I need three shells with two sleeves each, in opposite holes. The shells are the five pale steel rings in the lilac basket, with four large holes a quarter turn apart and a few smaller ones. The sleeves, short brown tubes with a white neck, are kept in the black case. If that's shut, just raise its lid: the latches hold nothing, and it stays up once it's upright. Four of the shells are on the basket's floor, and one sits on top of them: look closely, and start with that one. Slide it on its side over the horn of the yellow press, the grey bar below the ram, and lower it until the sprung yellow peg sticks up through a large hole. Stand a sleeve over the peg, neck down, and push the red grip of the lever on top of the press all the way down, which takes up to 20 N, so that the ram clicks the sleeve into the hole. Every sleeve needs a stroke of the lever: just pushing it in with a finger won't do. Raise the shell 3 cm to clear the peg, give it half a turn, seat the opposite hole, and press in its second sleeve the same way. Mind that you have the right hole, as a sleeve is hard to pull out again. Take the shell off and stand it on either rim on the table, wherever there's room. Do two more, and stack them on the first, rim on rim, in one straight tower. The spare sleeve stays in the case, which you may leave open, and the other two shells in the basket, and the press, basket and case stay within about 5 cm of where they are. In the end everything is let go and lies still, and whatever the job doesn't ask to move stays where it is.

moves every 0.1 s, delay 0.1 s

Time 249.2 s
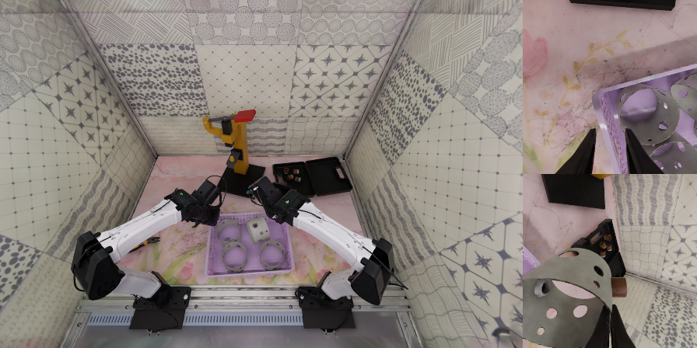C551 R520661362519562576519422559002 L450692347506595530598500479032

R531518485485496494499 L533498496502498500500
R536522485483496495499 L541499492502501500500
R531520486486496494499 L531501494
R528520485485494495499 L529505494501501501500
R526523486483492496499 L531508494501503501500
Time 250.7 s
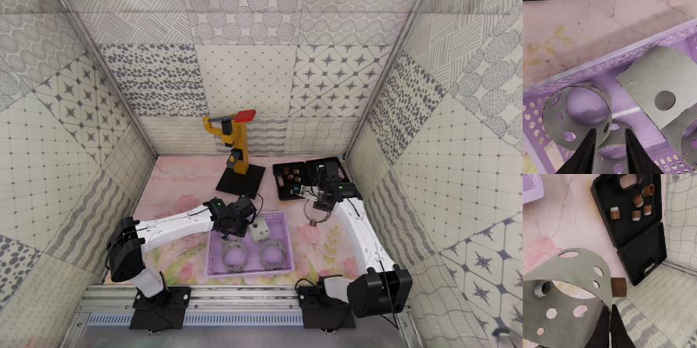C551 R558674360511588546526452584002 L474697340509595530595501470032

R519529495481495503499 L503499503
R526535498478497505499 L502500502
R520531494480497503499
R517533491479496504499
R517533489477495506499
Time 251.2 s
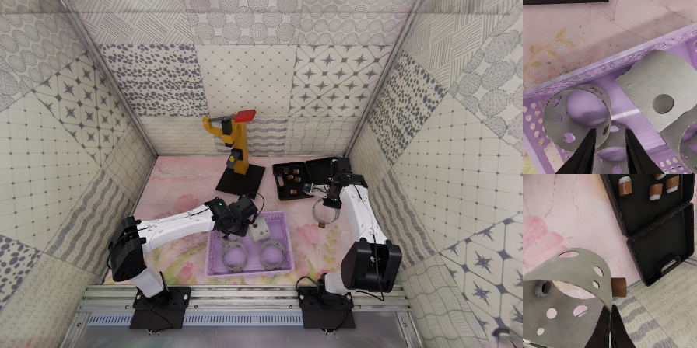C551 R569682364510594533529466589002 L475697341508595531596502471032

R521537490475497507499
R527542491474498507499
R522542489474498507499
R516537489476498508499
R508527486480497507499
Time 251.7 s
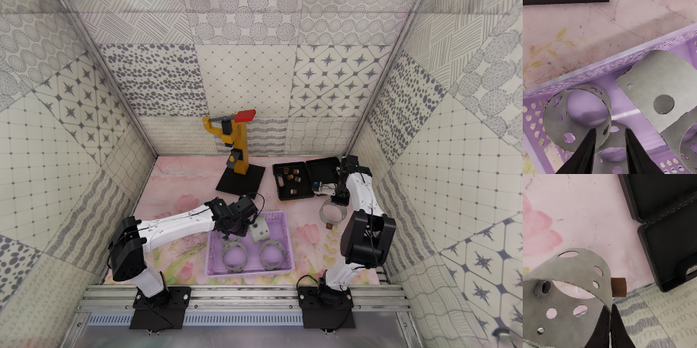C551 R580692369507598516532483593002 L475697341508595532596502471032

R502526482483497507499
R498525480485497507499
R497527480485498507499
R497528481485499507499
R497526481486499506499
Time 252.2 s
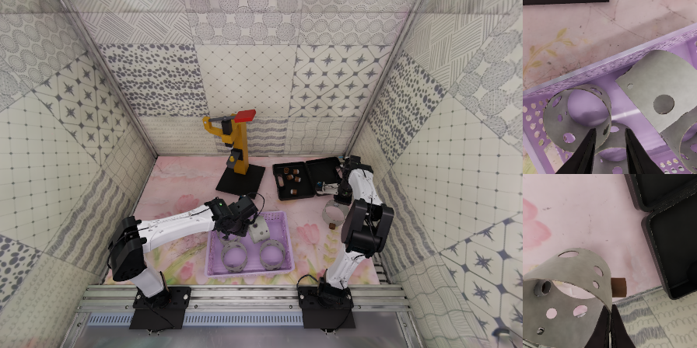C551 R585698371505599510533489594002 L475697341508595532596502471032

R497522482487498506499
R496520482488498506499
R496521482488498506499
R496522482488499506499
R495520481488498506499
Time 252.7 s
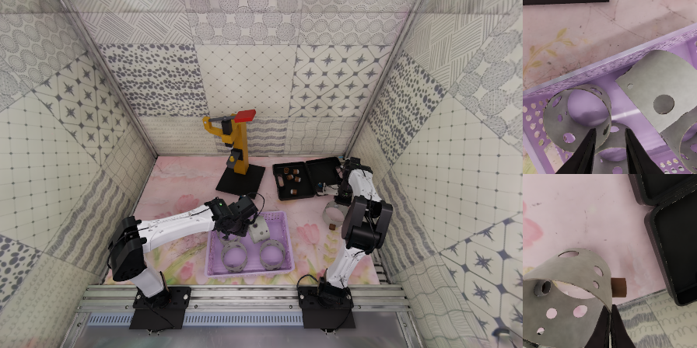C551 R586702372504600509534490594002 L475697341508595532596502471032

R494518479487498506499
R493516478487498506499
R492515478487498506499
R492514478487498506499
R492514478488498506499
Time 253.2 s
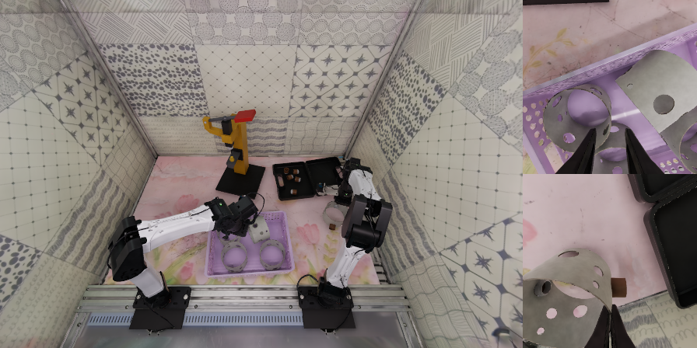C551 R587704373504600508534491594002 L475697341508595532596502471032

R492512479489498505499
R493507480490499504499
R493504482492499503499
R495504486493499503499
R496503490495500502499
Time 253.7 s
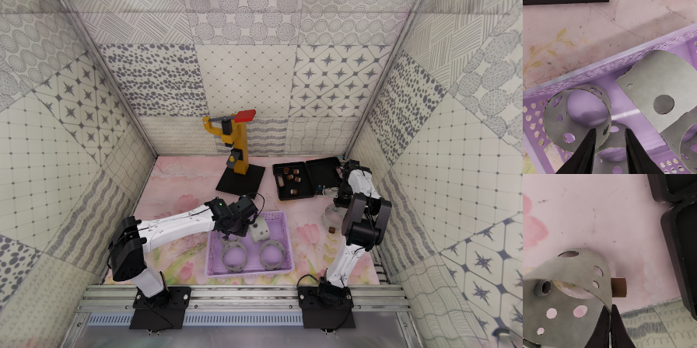C551 R586706370501600501533498595002 L475697341508595532596502471032

R498503494497500501499
R499501497
hold
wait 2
R501501501 L510502507503501495500
R501502502502500499499 L519504513506502490500
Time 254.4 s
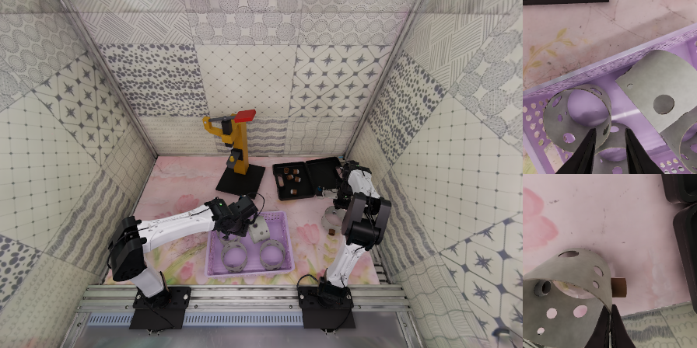C551 R585707368499600498532502595002 L475697341508594532596502471032

R501504502 L513515510504501493500
R501506502501500499499 L502525503501501498500
R501503503 L494529498498501502500
R502502505 L491528496497501503500
R502503504 L492523497498500503500
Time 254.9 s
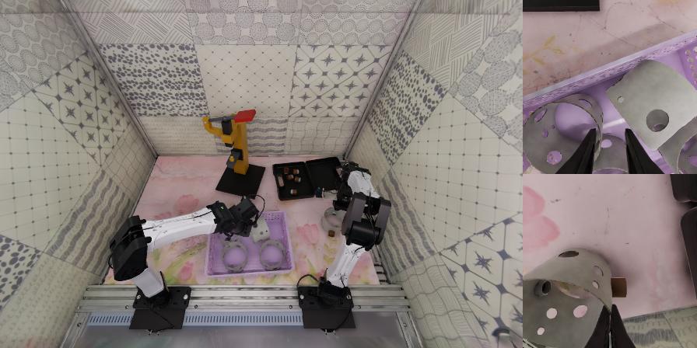C551 R585708367499600497532503595002 L478702343514593535595498469032

R502503504 L492520497498500502500
R501503504 L492518497498500502500
R501502504 L491517497498500502500
R502502504501500499499 L491517497497500503500
R502501504 L491515497497500503500
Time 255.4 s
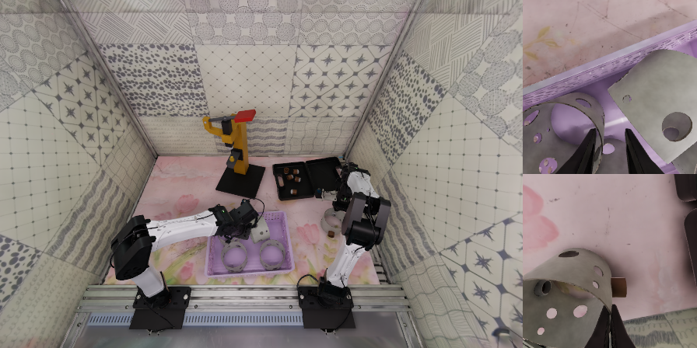C551 R585709367499600497532503595002 L478706342513593534595498469032

R501501504 L491515497498500503500
R502501504 L491514496
R502501504 L491513497
R502501504 L492510498
R501501504 L493508499
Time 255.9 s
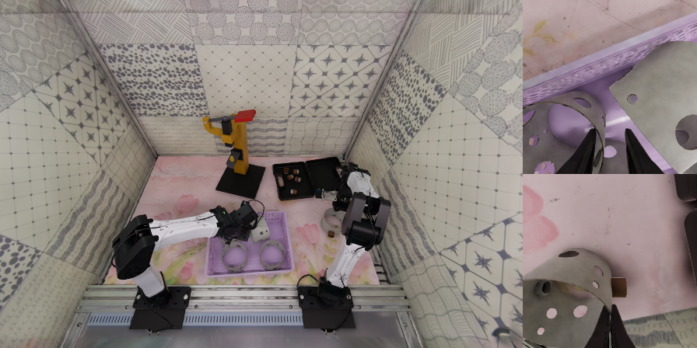C551 R585709367499600497532503595002 L477708341512593534595499469032

R502501504 L493508498
R502501504 L492508498
R501501504 L492508498
R501501504 L493507498
R501501503 L495504499
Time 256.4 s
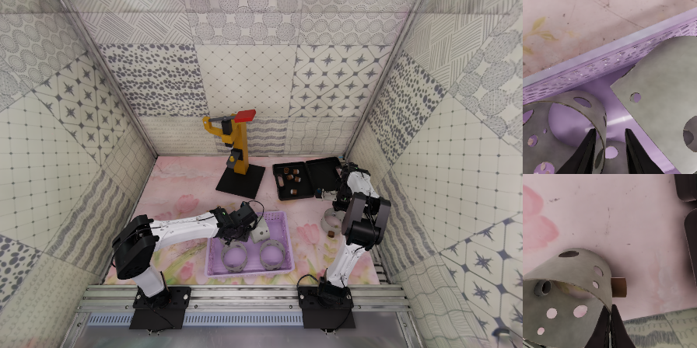C551 R585709367499600497532503595002 L476710341511594533595500469032

R502501502 L497502500
R502501502 L498501501
R501501501
hold
hold
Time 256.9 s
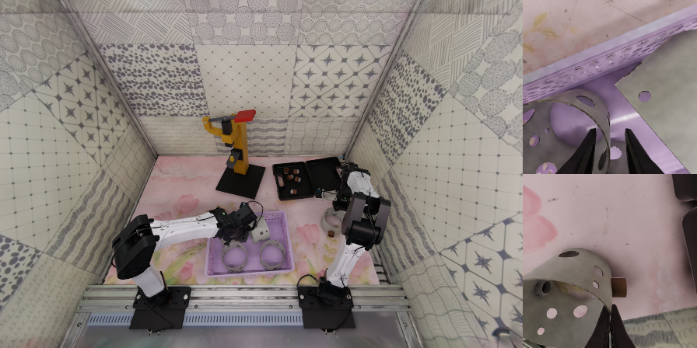C551 R585709367499600497532503595002 L475710341510594533595501469032

hold
R501501501501500500523 L501500499499500499468
R500501501501500500523 L501500499499500499468
R499501500500500501517 L500500500500500500487
R497499495
R497499494
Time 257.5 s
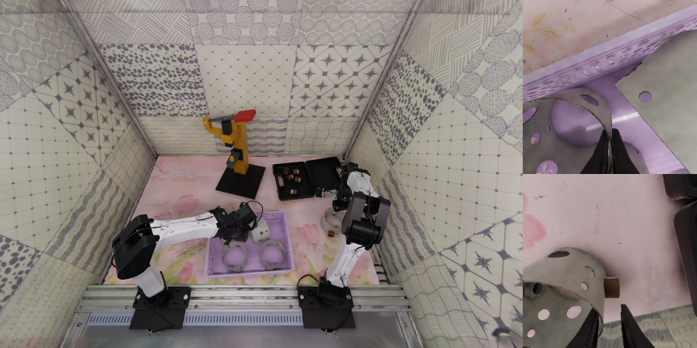C551 R586710369501600500532500595024 L475710341510594533595500469005

R497499494
R497495494499500501500 L500493500502499499496
R497492495501500501500 L499487501504499498496
R498478497506500499500 L499471500507499495496
R498464498510500498500 L499456499511499491496
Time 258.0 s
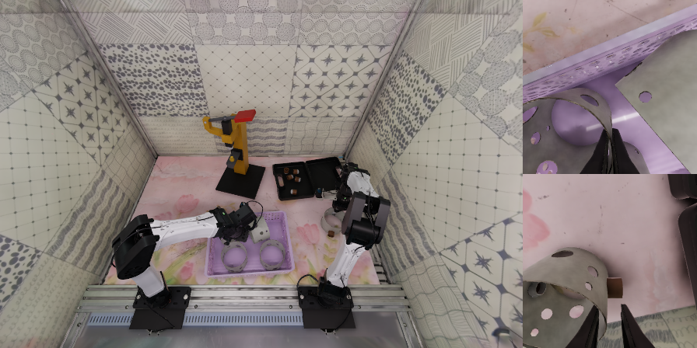C551 R585710368500600498532502595024 L475710341510594533595500469005

R499464500510500497500 L499442500514498488496
R499471501509500498500 L501436500516498487496
R499485500504500499500 L501450502514498491496
R498493499 L500458502512498493496
R498494499 L500463502511498493496
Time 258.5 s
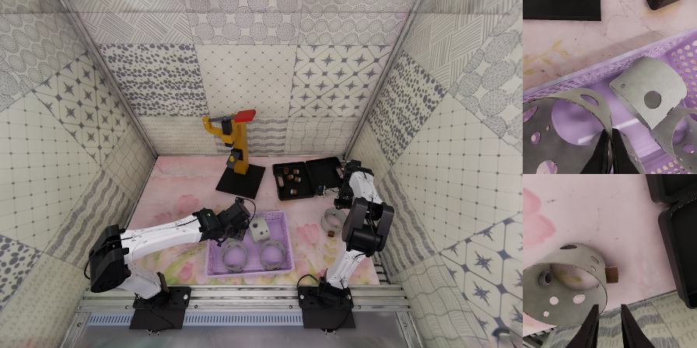C551 R586702368503600506532494594024 L475695340522588542595492468005

R499494500 L501461502511498492496
R500494500 L501459502511498491496
R500494500 L501462503510498492496
R499494500 L501467504509498493496
R499495500 L502469504509498494496
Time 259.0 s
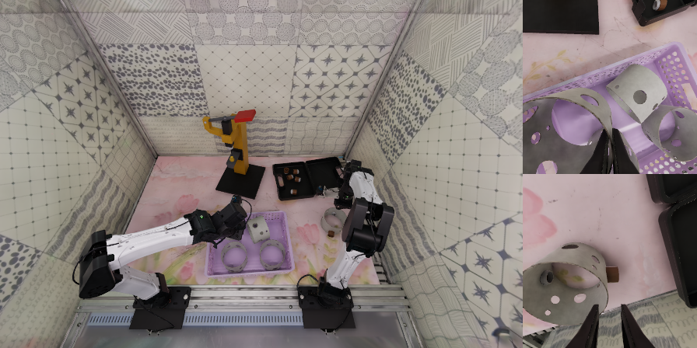C551 R585702368503600506532493594024 L475688339526584547594489468005

R499498500 L503468504509499494496
L503467503509499493496
L503465504509498492496
L503467505509498493496
L503469505508498493496
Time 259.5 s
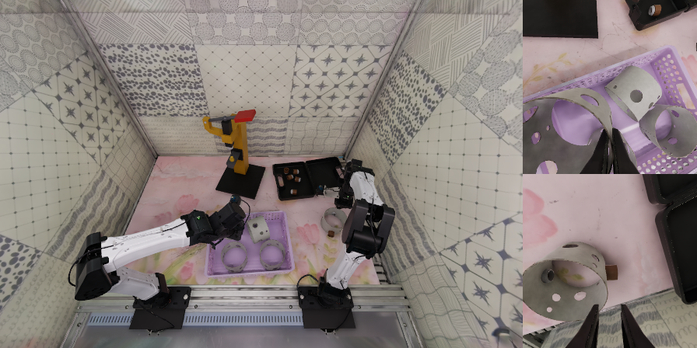C551 R585701368503600507532492594024 L475685338528583549593488467005

L503471506507498494496
L503472506507498494496
L504471506507498494496
L504471506507498493496
L504471506507498493496
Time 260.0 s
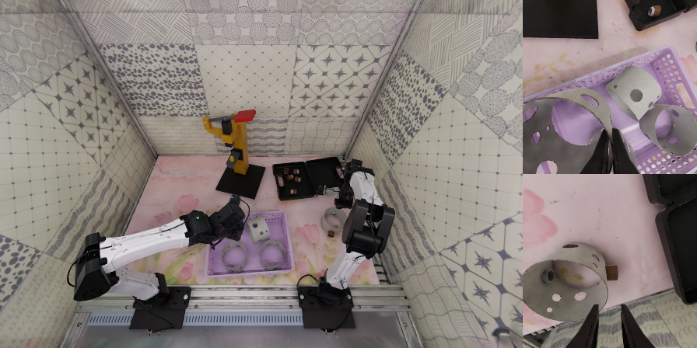C551 R585701368503600507532492594024 L475685338528583549594488467005

L504474506507498494496
L503482504505499496496
L502492503503499498496
hold
L502501501
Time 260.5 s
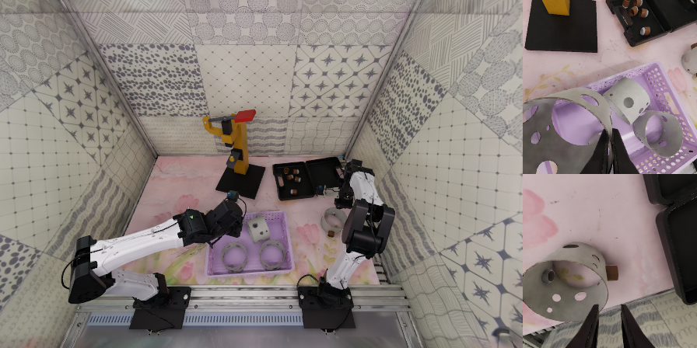C551 R585701368503600507532492594024 L476678339531578554593485468005

L502502500
L502502500
L501502500
L500503500
L500503499
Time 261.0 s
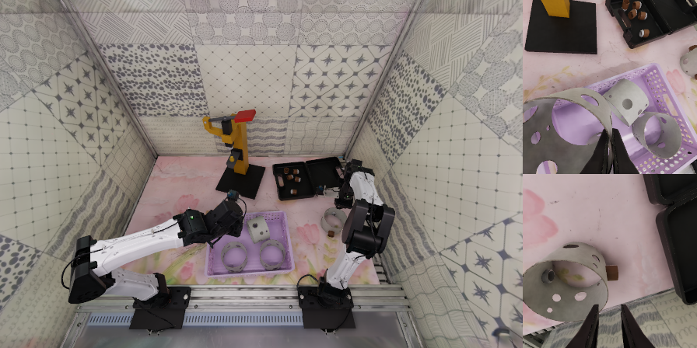C551 R585701368503600507532492594024 L476677340532577555593484468005

L499503499
L499503499
L499503499
L499503499
L499503499
L499503499
L499503499
L499503499
L499503499
L500502499
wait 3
R491498504503505506520 L509497498496502493496
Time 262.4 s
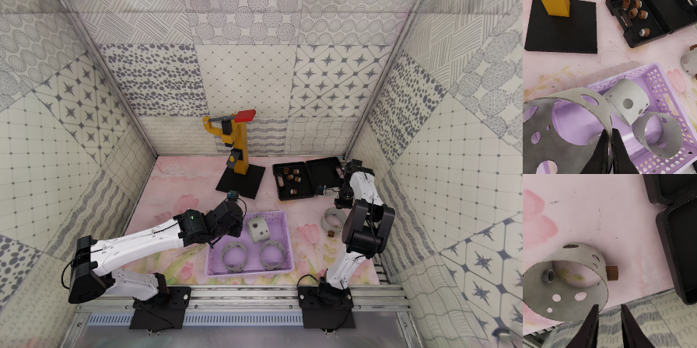C551 R585701368503600507532492594024 L476678339532577555593484468005

R482496508506510512520 L518493497493505487496
R474490513509514516511 L520484502491504479496
R469484517512516518500 L519476509490503474496
R465477518513516520500 L516469516490501470496
R460472517514514521500 L517462516491502468496
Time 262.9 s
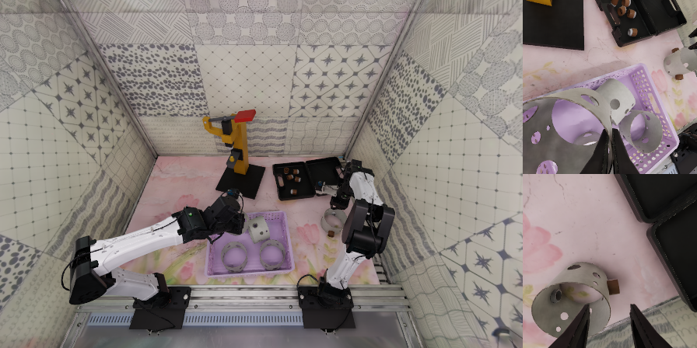C551 R579701370490599513546493589044 L480677340544577547589468469005

R459469517515513522500 L518458514493504466496
R459468518515513523500 L518456513494506466496
R460469517514512524500 L516455514494507465496
R459469516513511525500 L515454514495508465496
R459468516512510526500 L513453513496509465496
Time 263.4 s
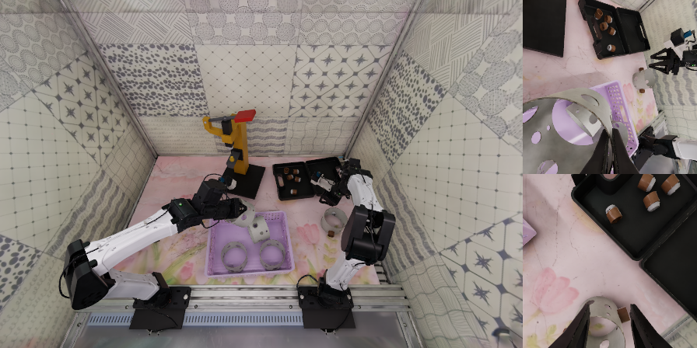C551 R566694374469591528562497578044 L482668349566563540574437476005

R459467516512509527500 L513451511497511465496
R459466515511508527500 L510450511498513465496
R459466513511506528500 L509450512500514465496
R459464512510505528500 L506454512501516465496
R459463511510504529500 L504458511501518466496
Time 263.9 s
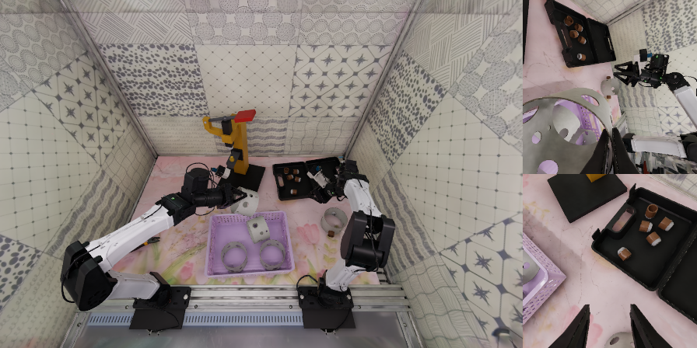C551 R552688377447575539570513570044 L483657356586539533546414480005

R460463510510503529500 L500460507503520468496
R460462509509502529500 L496458504505521468496
R464463508509500526500 L491472506505520473496
R468464508509499523500 L487488510503518478496
R472465506509498520500 L484502514501516482496
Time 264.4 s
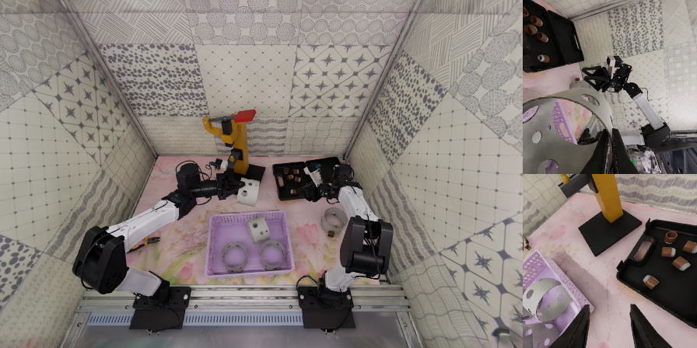C551 R538683378428554544566534567044 L481652364598509520513403482005

R479469505509498515500 L487503509501514487496
R475467503508497518500 L492494499504511491496
R470465501508496521500 L496484491507509493496
R463463498507494524500 L497481490509507495496
R460460496508493526500 L497487492507505497496
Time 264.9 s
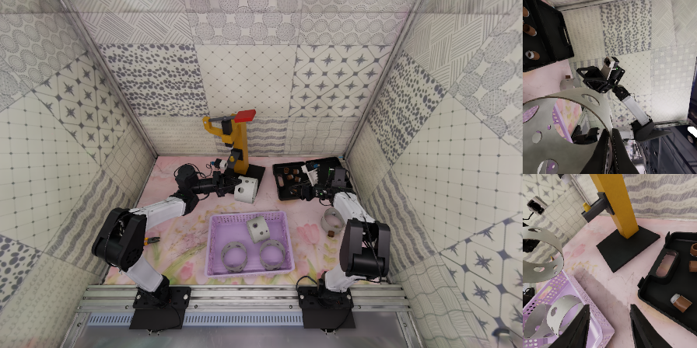C551 R529679378418537543557549566044 L478656370599498512499401486005

R460457494508492526500 L497491494505504498496
R461456490508491526500 L497493495504504499496
R461455487509489526500 L498494496504503499496
R463457484508488525500 L498496498503501499496
R474464489508491518500 L498497501
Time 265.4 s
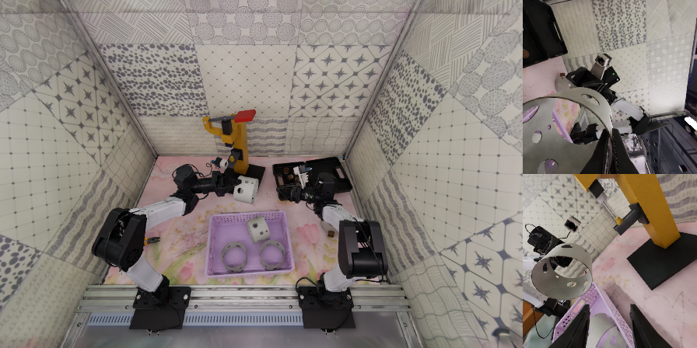C551 R512673373406508534530567568044 L478653367600495507496402481005

R478477493506494512500 L498499502
R481484497506497506500 L499500502
R481493498505498503500
R484500500503499502500
R488502502502500501500
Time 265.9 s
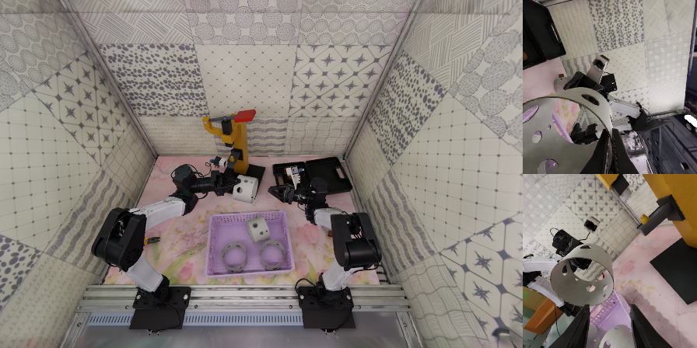C551 R505671370403500526518571568044 L478653367600494507496402480005

R491502504503502501500
R492499504504502501500
R492498504504502501500
R492499504504502501500
R492499504504502500500
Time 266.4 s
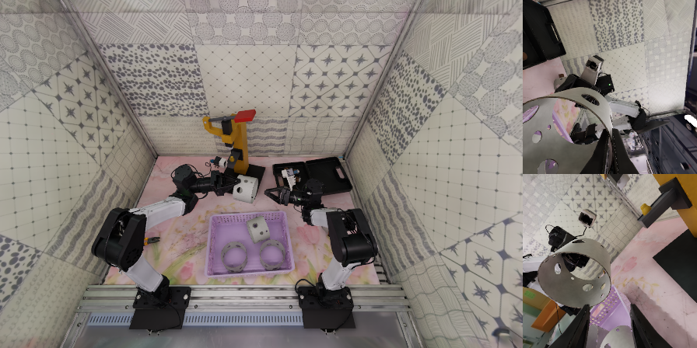C551 R501675369403501524517574566044 L478653367600494507496402480005

R494497504505502500500
R496495504505502500500
R498495505505503500500
R498495505505503500500
R498495504505502500500
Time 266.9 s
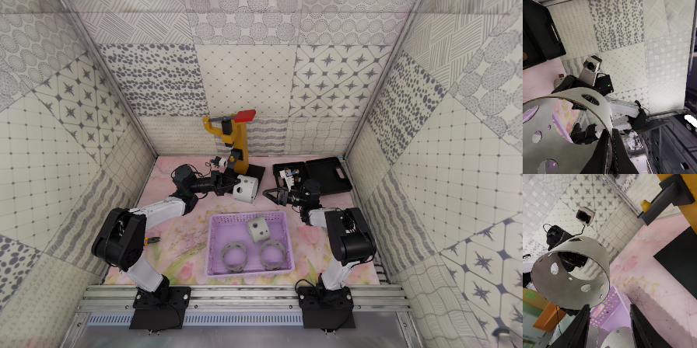C551 R500676369403501524517574565044 L478653367600494507496402480005

R498495504505502500500
R499495504505502501500
R499495503505501501500
R500496502504501501500
R500496501
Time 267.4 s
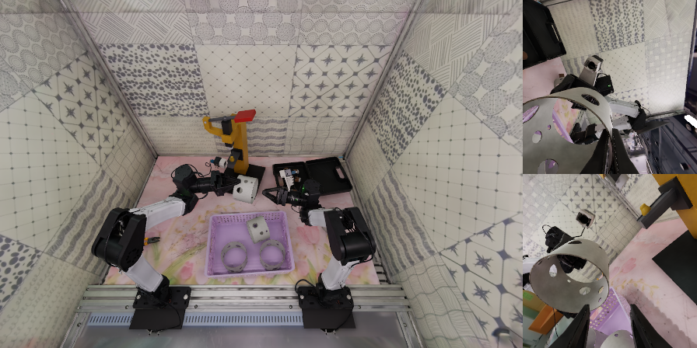C551 R499675370403500525518573566044 L478653367600494507496402480005

R500497500
hold
hold
hold
hold
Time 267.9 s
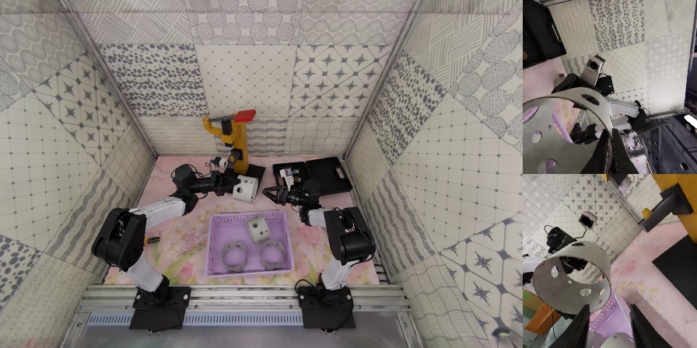C551 R499674370403499526518571568044 L478653367600494507496402481005

hold
R498499503500501500500
R496497506501503501500
R490499507501503501500
R486501508501503501500
R483502509
R484501510
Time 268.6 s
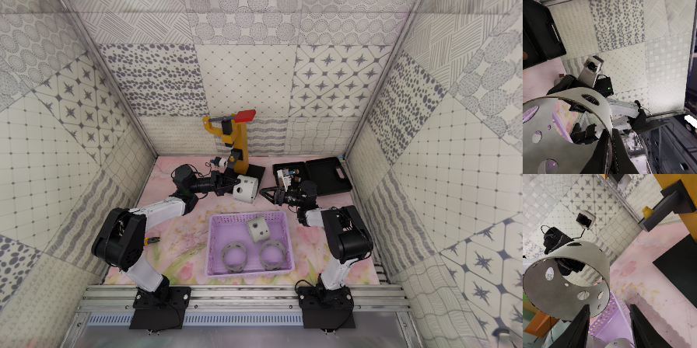C551 R496676370404499527518572568044 L478653367600494507496402481005

R489498510501502501500
R491496508
R492495507501501501500
R491494506
R490495506502499500500
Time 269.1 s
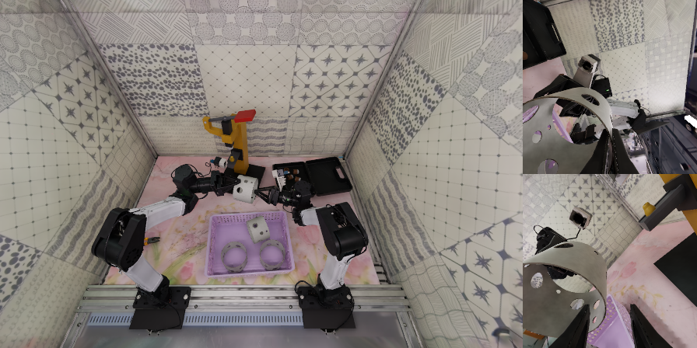C551 R490677372404499527518572567044 L478653367600494507496402481005

R491496506
R491497506
R493499505
R495500504
R498500504
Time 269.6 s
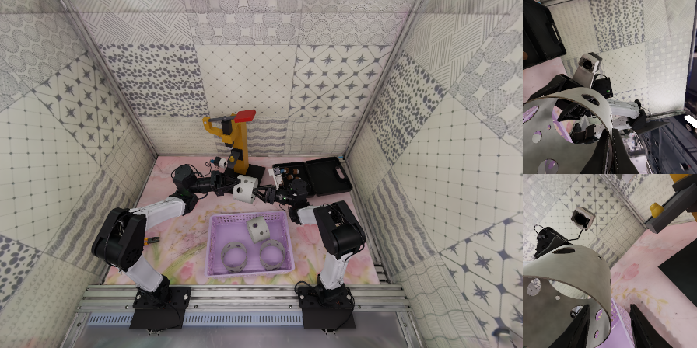C551 R487676372403498526517571568044 L478653367600494507496402481005

R499500505
R500500505
R499500504
R500501503
R500502502
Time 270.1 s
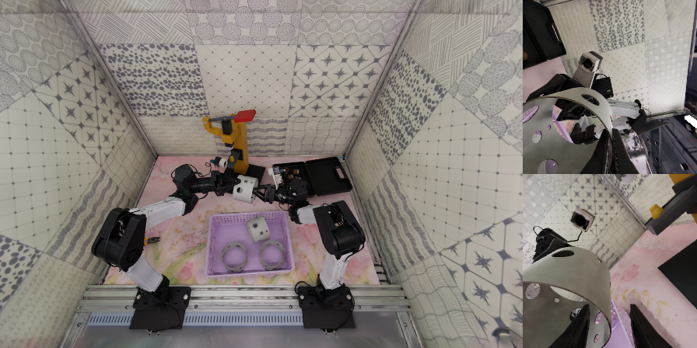C551 R487675373404498526517571568044 L478653367600494507496402481005

hold
hold
hold
hold
hold
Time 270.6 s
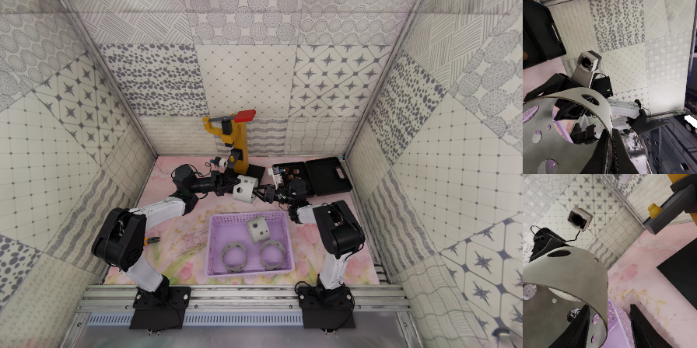C551 R487676373404499527518571568044 L478653367600494507496402481005

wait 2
R500497500
R500496500
R500496500500500501460 L500500500500500500528
R500497500500500501460 L500500500500500500528
R501497499500500501478 L500500500500500500521
R501495499
R501493498
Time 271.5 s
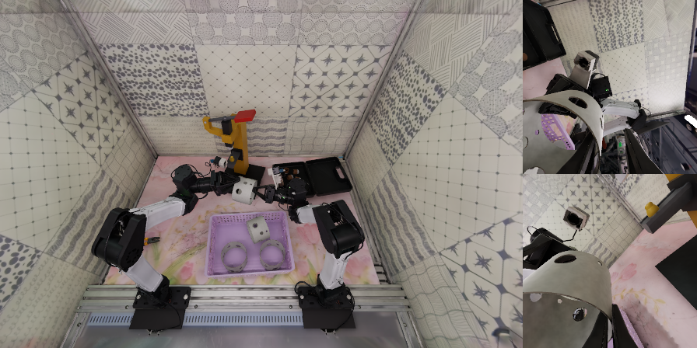C551 R487677374404500527519572567005 L478653368600494507496402480031

R501493498
R501493499 L491499491500505500500
R501493499 L482496483502509500500
R501493499 L469498488501506500500
R501494499 L460499494500501500500
R500495499 L457499499500498500500
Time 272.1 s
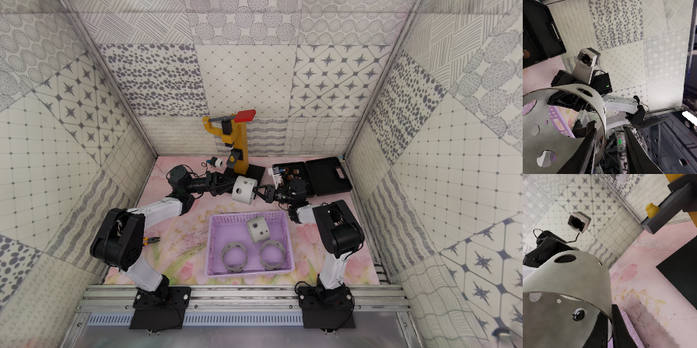C551 R487676374404499527518572567005 L470654368600494506495402480031

R500496499 L458499504500495500500
R500497499 L460499508499493500500
R501498499 L461500511499491500500
R500498499 L473499506499494500500
R501503505501505497497 L472498506499493500500
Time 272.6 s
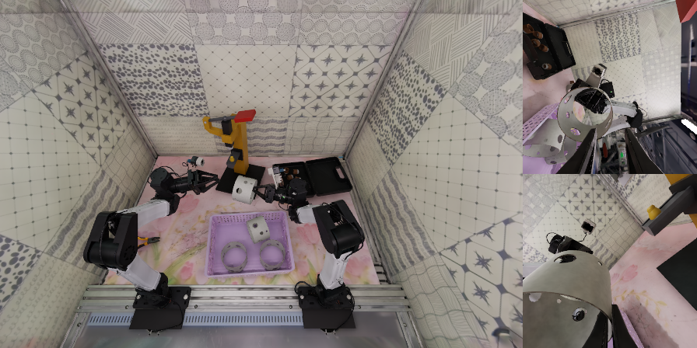C551 R487676374404498527518571568005 L454655373598494518497402480031

R502508512501510495497 L469497507499492500500
R504513518501514493497 L463497510499490500500
R501514517501517491497 L458497511499489500500
R498513513501518490497 L458498509499489500500
R496509508502519489497 L459497508499489500500
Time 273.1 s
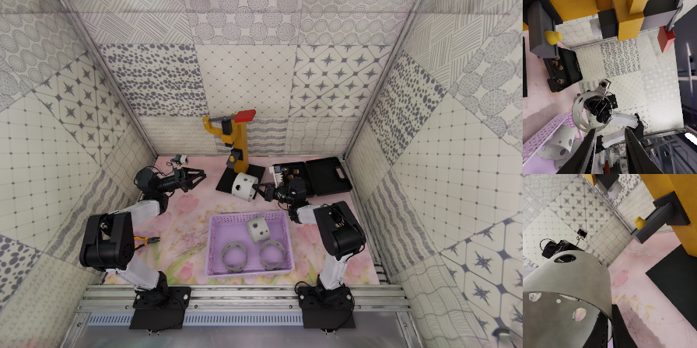C551 R488676378408501538529568567005 L440655379594494533501402480031

R497507507503518489497 L458497506499488500500
R499509508503519489497 L458497504499487500500
R501511509502519489497 L458498503499487500500
R502512508501516490497 L467499502499489500500
R501510508503518489497 L471500503499492500500
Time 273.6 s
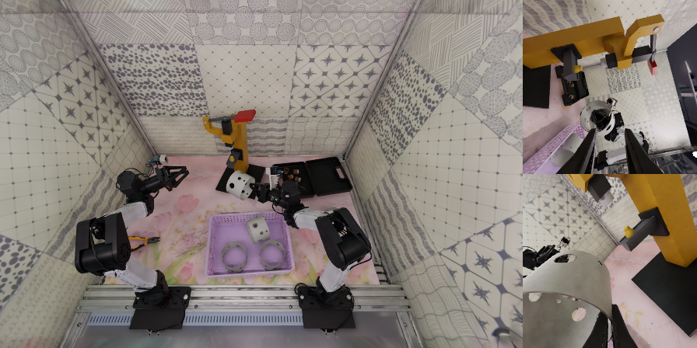C551 R485676379417508555548562563005 L421654383587494549505402480031

R500507508504522487497 L473501503499494500500
R497505507506525485497 L480500501499496500500
R498504507507527484497 L489500500
R501503510507528484497
R503500513508530484497
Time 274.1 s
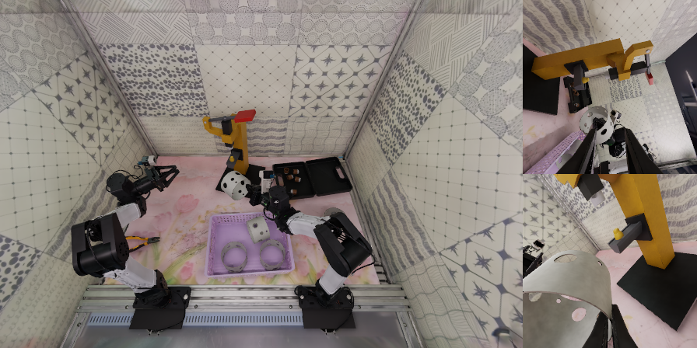C551 R481678379433515573569550553004 L413654385582494557507402480031

R503496514509530485497
R500492514509530486497
R499497514508529485497
R499504513507529484497
R499508511506529483497
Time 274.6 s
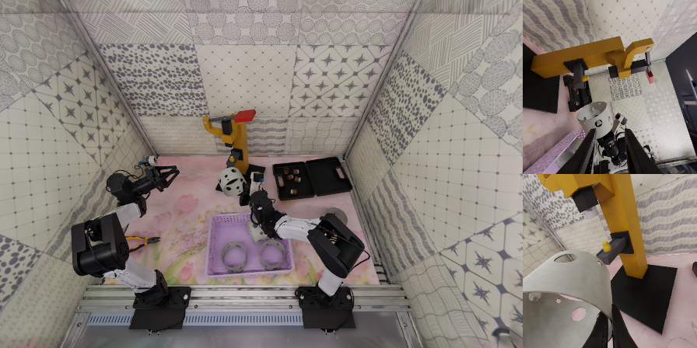C551 R477675381460514591588534533004 L413654384583494556507402480031

R499507509506529483497
R498504508506529484497
R498502506506528484497
R498501506506528484497
R498502504506528484497
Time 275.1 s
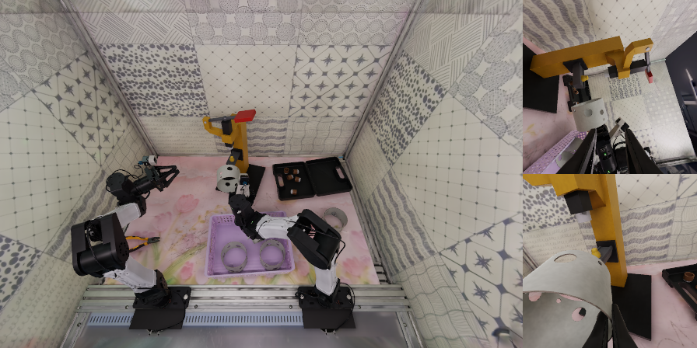C551 R473675383490510599598517508004 L413654384583494555506402480031

R498501503506528484497
R498500502506528485497
R498502504504522489497
R498504505503515493497
R498507506501509495497
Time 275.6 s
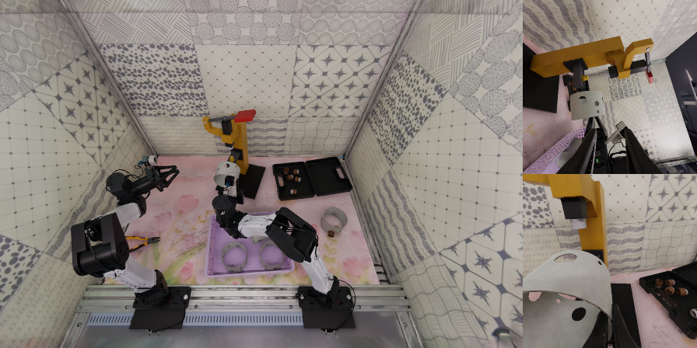C551 R470674385519501598598502481004 L413654384583494555506402481031

R495509506500506496497
R493511507499504496497
R492512508499503496497
R492514508499502496497
R492514507499502496497
